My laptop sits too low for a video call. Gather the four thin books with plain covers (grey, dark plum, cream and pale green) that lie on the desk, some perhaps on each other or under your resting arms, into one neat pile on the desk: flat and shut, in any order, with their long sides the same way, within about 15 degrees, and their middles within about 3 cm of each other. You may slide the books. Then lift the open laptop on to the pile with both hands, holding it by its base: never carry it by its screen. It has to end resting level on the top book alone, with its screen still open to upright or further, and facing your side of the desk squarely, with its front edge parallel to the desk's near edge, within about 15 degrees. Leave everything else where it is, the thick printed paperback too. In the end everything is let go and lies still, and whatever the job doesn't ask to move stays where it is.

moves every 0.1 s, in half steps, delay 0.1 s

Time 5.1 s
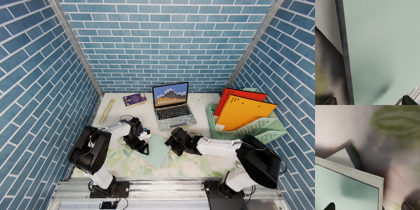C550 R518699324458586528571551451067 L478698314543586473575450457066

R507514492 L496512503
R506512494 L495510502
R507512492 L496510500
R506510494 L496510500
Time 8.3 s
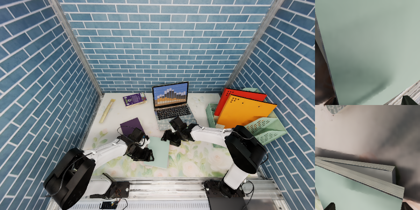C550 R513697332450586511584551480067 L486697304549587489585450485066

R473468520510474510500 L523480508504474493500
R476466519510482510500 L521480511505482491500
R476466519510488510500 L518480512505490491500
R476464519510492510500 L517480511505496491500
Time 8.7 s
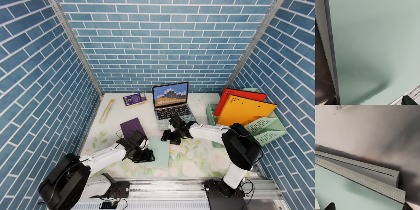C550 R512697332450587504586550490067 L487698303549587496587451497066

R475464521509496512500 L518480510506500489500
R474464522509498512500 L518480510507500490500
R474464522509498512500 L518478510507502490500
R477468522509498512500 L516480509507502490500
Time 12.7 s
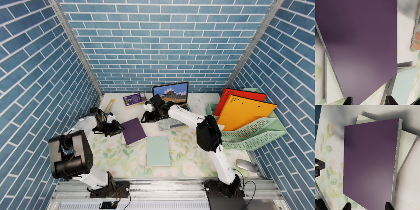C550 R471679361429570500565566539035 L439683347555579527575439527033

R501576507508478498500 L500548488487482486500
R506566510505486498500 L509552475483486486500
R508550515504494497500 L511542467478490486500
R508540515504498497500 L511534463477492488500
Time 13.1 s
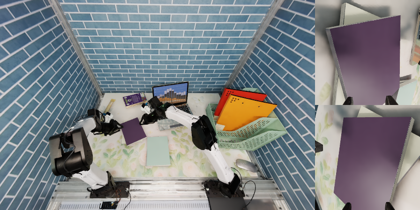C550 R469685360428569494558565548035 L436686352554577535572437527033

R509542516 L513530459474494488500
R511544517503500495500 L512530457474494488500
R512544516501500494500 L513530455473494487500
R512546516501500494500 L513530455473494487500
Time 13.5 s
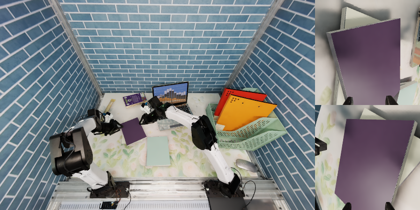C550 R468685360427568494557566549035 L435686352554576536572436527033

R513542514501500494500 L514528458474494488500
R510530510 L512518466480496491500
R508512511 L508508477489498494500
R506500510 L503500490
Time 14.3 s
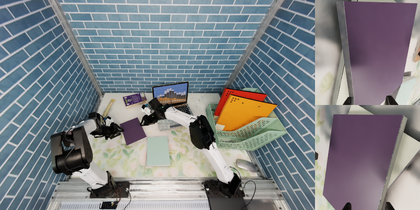C550 R470690361429570494558564550035 L437690347557577529568436536033

hold
R493502501 L502506505
R487506502 L501512510
R486518501 L501520510
R488526498 L501528510
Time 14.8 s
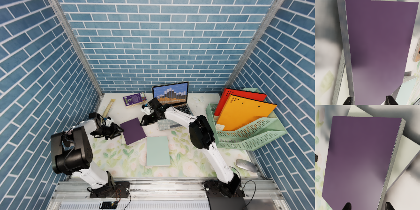C550 R469691362429570495559564550035 L437691347557577529567436537033

R493528496 L501530507
R496528495 L501528507
R495526493 L501522510
R494530490 L502518513
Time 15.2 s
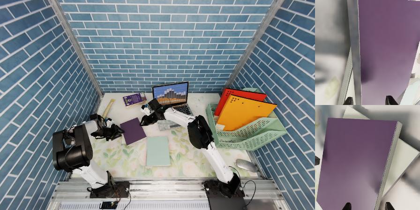C550 R469694363428570495558563551035 L437695346557577528567436538033

R492522489 L505512512
R493518487 L505506512
R494514485 L506504510
R495512484 L505504507
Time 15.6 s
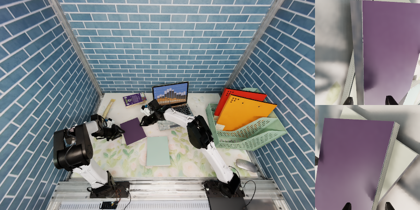C550 R468695364428569496558563551035 L437696347557577529567436537033

R495514484495500497500 L503504506
R495514484495500497500 L503504506
R495512484495500497500 L503504506
R497512485495500497500 L502504505
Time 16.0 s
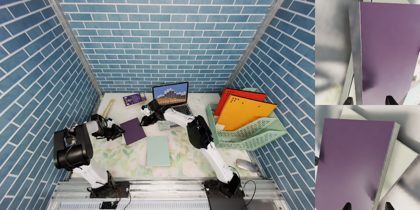C550 R468695364428569496558563551035 L438696347557577529567436537033

R499510490 L501504503
R500508496
R503504499
R502502501
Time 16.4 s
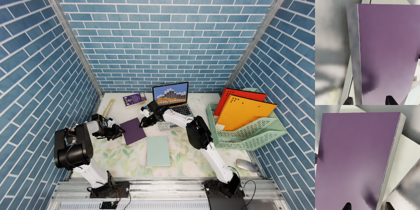C550 R467696362429570495559563550035 L438696348557577530567436536033

hold
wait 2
R494496499 L505500503497498501500
R487494500501500503500 L513500505
R483494498 L515500506
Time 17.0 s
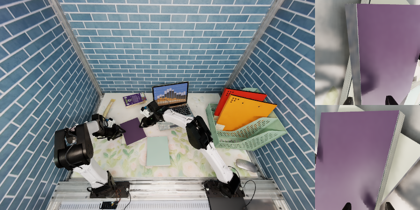C550 R467697362429570494559564550035 L439696348557577529567436537033

R480490496 L512500507
R474484493 L510500507
R473478492503498506500 L511498508502500501500
R466472484503492511500 L513492509506504497500
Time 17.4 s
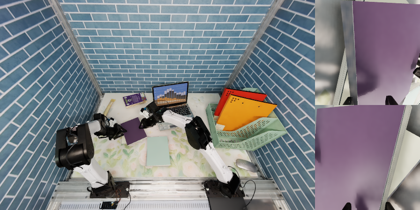C550 R467699360430571494560563548035 L440697349557577529567436539033

R460466474501488514500 L518486510508506493500
R450460462501482519500 L523480512513508489500
R441454450499478522500 L531474515515510485500
R441454450499478522500 L529474514515510485500
R443454451499478522500 L528474515515510485500
R443454451499478522500 L529474514515510485500
R443454451499478522500 L529474514515510485500
R443454451499478522500 L528474515515510485500
R443454451499478522500 L528474515515510485500
R443454451499478522500 L528474515515510485500
R443454451499478522500 L529474514515510485500
R436438447504476530500 L536470513518512485500
R430422444508472536500 L543466510519514481500
R429396443509472537500 L544450511519514481500
R429370443508472539500 L545434513519514478500
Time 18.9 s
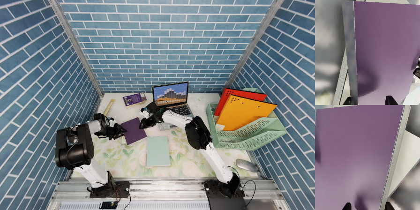C550 R467699360430571494561563548035 L440697349557577529567436539033

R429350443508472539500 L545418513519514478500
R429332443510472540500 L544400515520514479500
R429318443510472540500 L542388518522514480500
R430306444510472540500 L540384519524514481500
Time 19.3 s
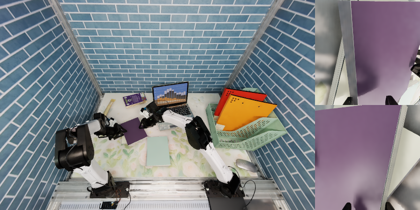C550 R467698360430571494561563548035 L441694348558577527566437540033

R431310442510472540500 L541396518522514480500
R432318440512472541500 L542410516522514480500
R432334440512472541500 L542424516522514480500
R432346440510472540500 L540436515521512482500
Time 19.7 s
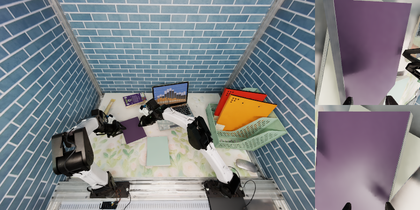C550 R465690359429570492558565549035 L443685349560575528565434537033

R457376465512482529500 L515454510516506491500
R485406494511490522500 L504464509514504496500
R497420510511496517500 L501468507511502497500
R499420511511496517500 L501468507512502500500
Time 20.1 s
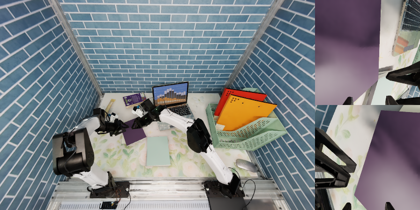C550 R457682351424563485547570554035 L447682350566570528562429532033

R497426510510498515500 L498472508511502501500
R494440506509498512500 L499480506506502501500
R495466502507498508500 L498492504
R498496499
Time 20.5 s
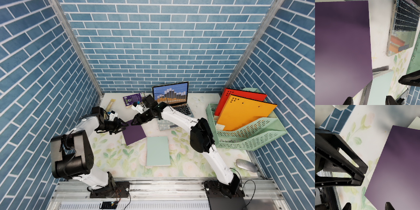C550 R456671352420558487542570557035 L447677351566568531563427527033

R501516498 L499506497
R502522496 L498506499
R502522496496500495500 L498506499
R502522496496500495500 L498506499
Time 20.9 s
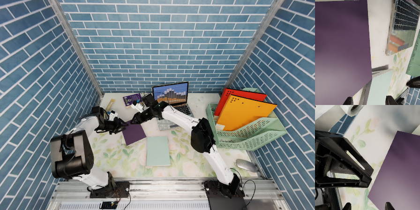C550 R456669353419557488540570559035 L447677351566568531563427528033

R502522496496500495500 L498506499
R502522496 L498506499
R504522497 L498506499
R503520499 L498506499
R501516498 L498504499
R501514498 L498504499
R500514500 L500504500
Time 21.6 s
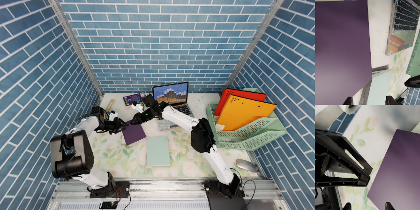C550 R456670352419557487541570558035 L447677351566568531563427528033

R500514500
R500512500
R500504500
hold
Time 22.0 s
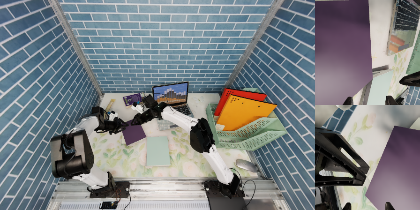C550 R456672352420558486542571557035 L447678351566569530563427528033

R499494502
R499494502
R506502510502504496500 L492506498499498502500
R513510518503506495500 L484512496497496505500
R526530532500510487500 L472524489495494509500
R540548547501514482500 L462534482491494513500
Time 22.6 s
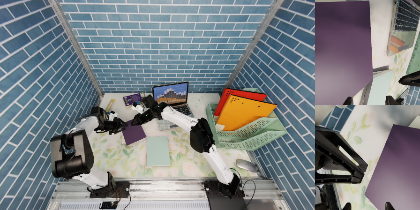C550 R457673352420559487543570557035 L446678351566569531563427529033

R549558556498516478500 L458548473486494513500
R554560556499518477500 L458556468483494514500
R547554548500516479500 L463558471486496513500
R541550538502512480500 L467554477490496515500
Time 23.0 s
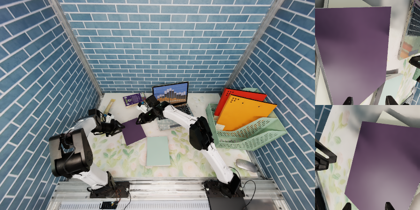C550 R464682359426566491553567552035 L440683349561573531565432535033

R525548525502508488500 L476548485496498511500
R515550518504506493500 L484546491499500511500
R506548510505504496500 L490542497501502507500
R503546506505502498500 L494538499
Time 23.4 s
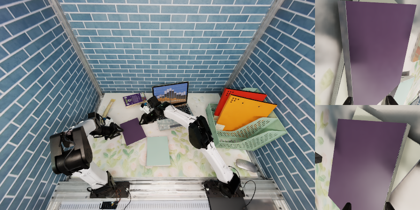C550 R468688362429570493559564549035 L437689346558576529566435538033

R496534507506500501500 L497534501
R491530504505500503500 L502530501
R486524501 L507524504
R485522499 L511520506501502503500
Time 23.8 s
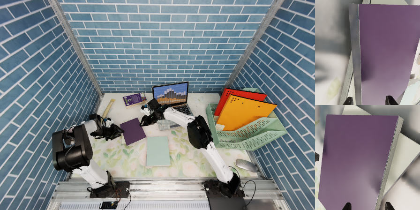C550 R468694362429570493559564549035 L436694347557577529567436538033

R486516497 L511514504
R485512494 L512512502
R488510493 L510508499
R491510495 L506508497
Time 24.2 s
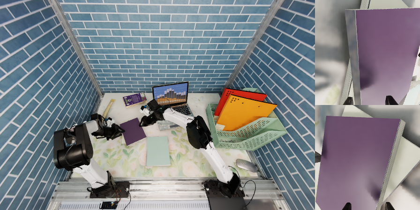C550 R467695362429570494558564550035 L437695348557577530568436536033

R494510499 L505508496
R496508500 L506508494
R496510500 L506508494
R496510500 L506508494
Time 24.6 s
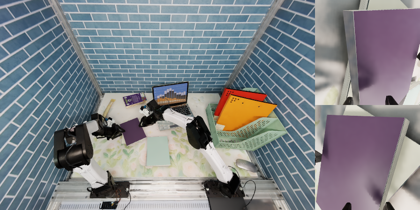C550 R467695362429570493558564551035 L438696348557577530567436536033

R497508501 L502506496
R498508499
R501504498
hold
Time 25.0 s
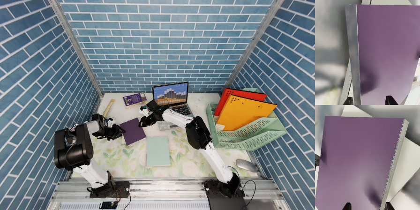C550 R466696362429570494559564550035 L438696348557577529568436537033

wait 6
R500496500
R499496502
R499496502
R499496502
R499496502
R499496502
R497496501
R497496501
R499496502
R495494497 L506500501501500498500
R492492493501498503500 L511500504
R487492491 L515500506
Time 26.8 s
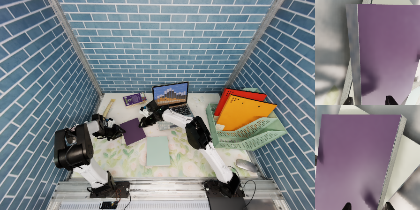C550 R466697362429571494559563550035 L438697348557577529568437537033

R482494488 L515498510
R479492489502498505500 L512496511
R477492488 L514492512505500496500
R471486478500494509500 L517488514508502493500
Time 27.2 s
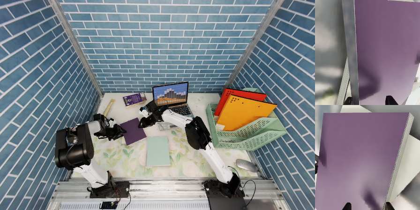C550 R466697361429571494559563550035 L440697348556578528568437538033

R465482467498490512500 L519482515510504490500
R456476455499484515500 L527476517512506486500
R446470444497480519500 L532470520516508484500
R448470444497480519500 L532470520516508484500
R447470446497480519500 L531472519516508484500
R447470446497480519500 L531472519516508484500
R449470447497480519500 L531472519516508484500
R447470446497480519500 L531470519516508484500
R447472446497480519500 L531472519516508484500
R449470447497480519500 L531472519516508484500
R449470447497480519500 L531472519516508484500
R442466434497478521500 L537464520520510479500
R438460425496476525500 L544458519524512477500
R435432426498474529500 L546442520523512474500
R433404427500474530500 L548424521523512474500
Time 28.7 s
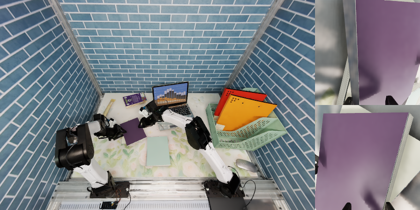C550 R466697361429570494559564550035 L440697348556578528568437539033

R433386427500474530500 L546406525523512474500
R433370427500474530500 L544388528526512473500
R435356428500474530500 L543374530528512474500
R434346430501474532500 L542370532530512475500
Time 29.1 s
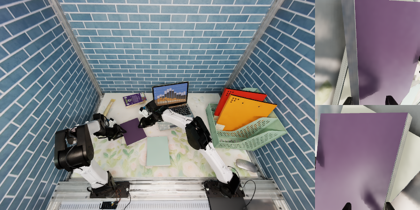C550 R466695360430571494560563549035 L440695347557578527567437540033

R435352428501474532500 L543380530530512475500
R435362426501474532500 L544392528528512474500
R435376426501474532500 L545408527527512476500
R435384426501474532500 L545418527528512474500
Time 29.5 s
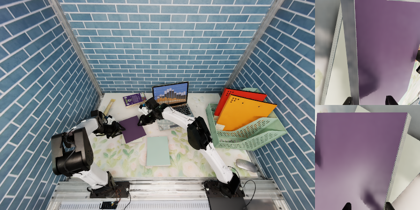C550 R466689361430571494560563549035 L440688348556578528567437539033

R435388426501474532500 L544422528530512475500
R435388428501474532500 L544422528530512475500
R435388428501474532500 L543422530530512475500
R435388428502474533500 L543422530530512475500
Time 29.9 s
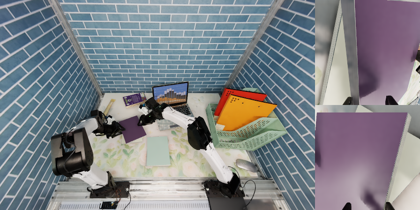C550 R466689360430571494560563549035 L440687347557578527567437540033

R434392430502474533500 L543424530530512475500
R434392430502474533500 L542424532530512475500
R443392437505480532500 L547426526530514478500
R454394443508486532500 L552428522532518479500
R460394440508486532500 L559432514530520478500
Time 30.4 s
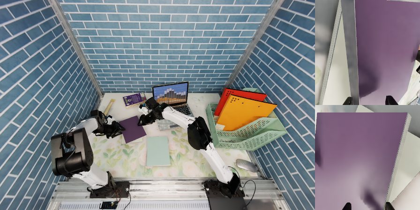C550 R466688360430572494561563549035 L440687347557578527567437539033

R461398438508488532500 L562438507528520479500
R464402433508488532500 L566442500526520478500
R469408428508490532500 L571444495525522475500
R477408426510494533500 L576442494525524475500
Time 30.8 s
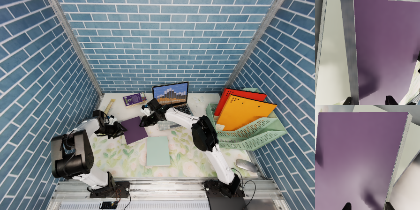C550 R470687357430572496562563547035 L443686345558578526569437536033

R479406425510496535500 L582440492525526475500
R488404423512500536500 L589440487525528475500
R490404426514502537500 L591440484525528475500
R495404426514504537500 L595440481523530474500
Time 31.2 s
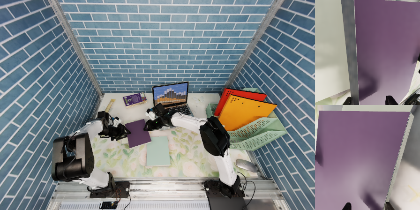C550 R479687349431572502566562541035 L451687340560578519572437529033

R497404430516506538500 L596440482524530472500
R502404430516508538500 L602440485526530473500
R506406430516510538500 L605442482526532473500
R512404432517512539500 L612442479526532473500
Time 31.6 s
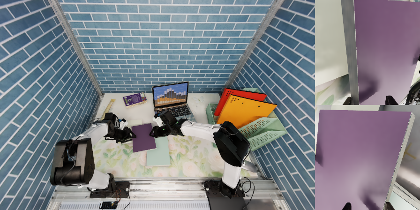C550 R490687339432572511571562534035 L461687334562578512575437518033

R517404432518514542500 L615444476523532474500
R518406434518516542500 L616446472521532475500
R515406440517516544500 L613446473521530475500
R503406452520514543500 L603448479518526476500
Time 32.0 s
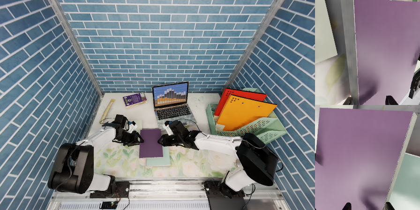C550 R504686327434572521575562524035 L475686326564577503577436505033

R496408461520512543500 L595450484518524476500
R479418480520508543500 L579464493516518475500
R465428493520504543500 L566480500513514475500
R451434505518498542500 L553482508512510474500
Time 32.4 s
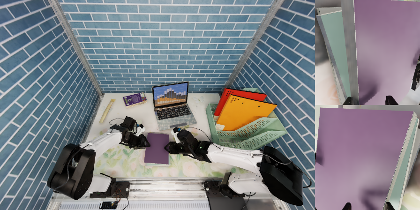C550 R513687318436572528577562516035 L484687320564577497577436497033

R446434512519494540500 L546478516512508474500
R441426516520492538500 L541470518513508475500
R440422515520492538500 L539462517513508475500
R440422513518490537500 L539458517513508475500
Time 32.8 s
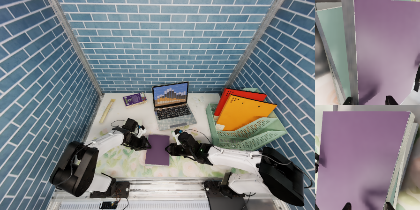C550 R514689317436571530577562515035 L485690320563577497577437497033

R440422513518490537500 L540458515512508474500
R441424511518490537500 L540458515512508474500
R441424511518490537500 L540458515512508474500
R441424511518490537500 L540458515512508474500
R440424510518490537500 L541458513512508474500
R439432519517480536500 L536458517513496475500
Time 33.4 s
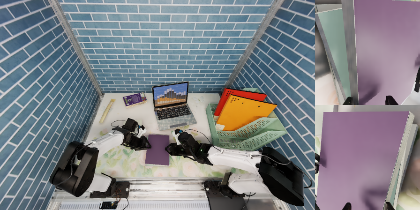C550 R514689318436571531577563515035 L485690320563577497577437497033

R439442528516470534500 L532460520517486477500
R439444528516464534500 L532458520518482476500
R440440527519462533500 L534450525520482477500
R442436519519468533500 L534454530520490477500
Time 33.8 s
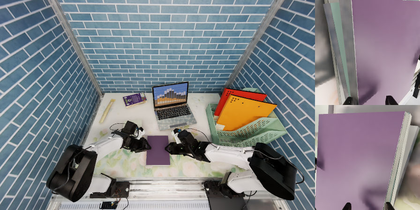C550 R514692319435571525576563517035 L485692319563577502577437504033

R446442512519474533500 L536462531519496478500
R449448506516480529500 L535466528518502480500
R453454502514482528500 L534468525518504480500
R454454500512484527500 L536464526516506479500
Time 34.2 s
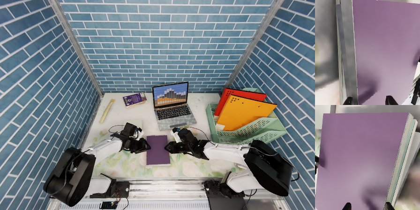C550 R513693321433570522574564522035 L484693319563578506577437508033

R454454500511484526500 L537462525516506479500
R456454501511484526500 L537462525516508479500
R456454501511484526500 L537462525516508479500
R454454500511484526500 L537462525516508479500
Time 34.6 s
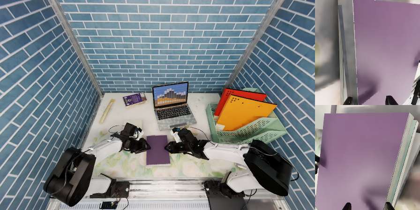C550 R513693321432570522574564522035 L484694319562578506577437509033

R454454500511484526500 L537462525516508479500
R456454501511484526500 L537462525516508479500
R456454501511484526500 L537462525516508479500
R473476499512490516500 L530470523513508480500
R490496497511498506500 L524478522509508480500
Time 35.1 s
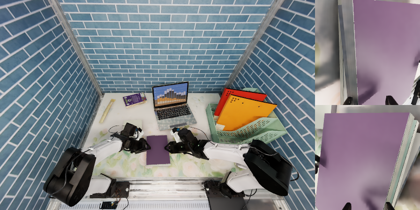C550 R513693321432570522573564522035 L484694319562578506577437509033

R507504495509500500500 L511484517506506485500
R524510493505502496500 L497486510503504490500
R535506490500500496500 L485474510507502492500
R544498490499500497500 L475468512508502493500
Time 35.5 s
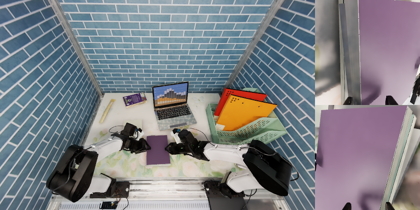C550 R514695320433571522574563523035 L484695319564577504576436509033

R536478497 L478454515511502492500
R527466501503498504500 L487438520515504492500
R501464510499496502500 L485432528515504494500
R482466520496496500500 L477434533512504495500
